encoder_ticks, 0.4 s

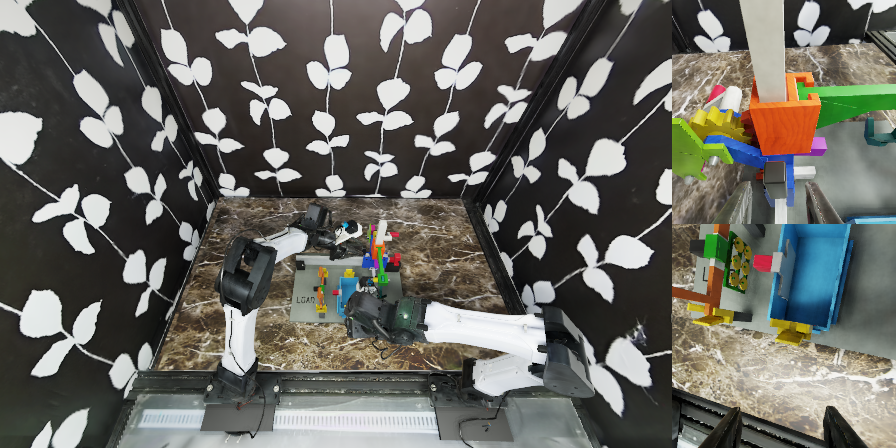R joints 71 81 57 -40 12 61, 142 -3 130, 33 34 -88, 16 -94 -30, 51. L joints -24 117 79 -12 58 46, 379 -17 141, -2 -92 -39, -100 3 -2, 34. Camera -124 59 883, 63 0 -77, 1 -100 1
2859,2973,2697,1595,2180,2744,51,1779,3384,2952,1911,2711,2577,34

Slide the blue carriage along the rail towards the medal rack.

2859,2973,2697,1595,2180,2744,51,1761,3398,2952,1950,2681,2533,35
